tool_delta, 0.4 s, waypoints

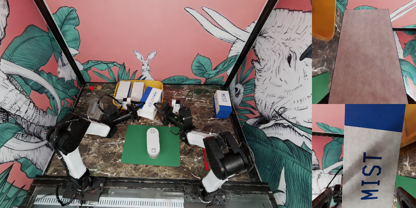R 6 687 480, -78 13 62, 15 99 -1, 95. L -74 699 501, 88 2 47, 0 -100 3, 79. Camera 878, 0 80 60, 100 0 0

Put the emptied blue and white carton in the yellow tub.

R470525442483507485500 L547486519523509516496
